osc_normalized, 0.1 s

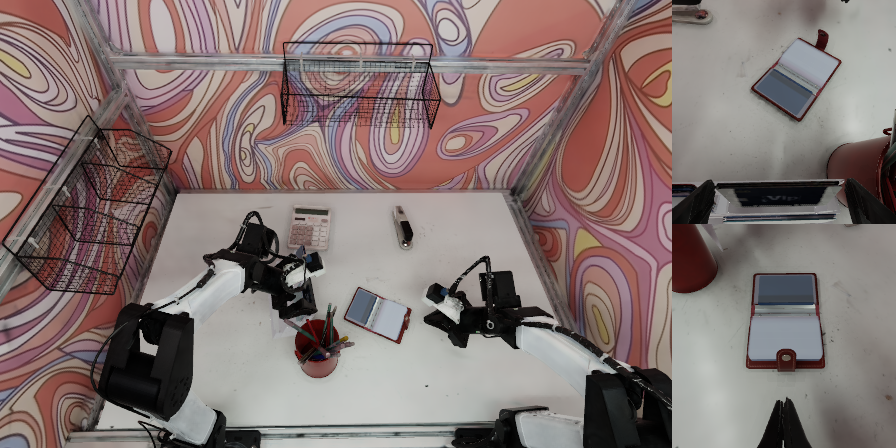R 252 -175 82, 31 67 -68, 90 -43 -1, 0. L 305 109 121, 12 -69 -71, -98 -19 2, 92. Camera -115 59 891, 63 -2 -77, -1 -100 1

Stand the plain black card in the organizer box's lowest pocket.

[0.000, 0.000, 0.000, 0.000, 0.000, 0.000, 1.00, 0.000, 0.000, 0.000, -0.006, -0.010, 0.002, -0.91]
